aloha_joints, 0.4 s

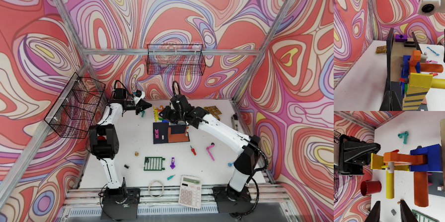R joints 46 104 100 -33 -6 58, 354 76 280, 49 63 -60, 4 -71 -71, 25. L joints 2 114 96 -36 76 53, 449 154 258, 17 -97 -19, -98 -17 0, 0. Camera -123 65 890, 64 -2 -77, -2 -100 1
[0.035, 1.983, 1.675, -0.629, 1.331, 0.926, 0.00, 0.802, 1.809, 1.746, -0.578, -0.098, 1.004, 0.27]

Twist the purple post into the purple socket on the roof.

[0.070, 1.899, 1.614, -0.662, 1.206, 0.842, 0.00, 0.837, 1.718, 1.681, -0.655, -0.128, 1.013, 0.44]
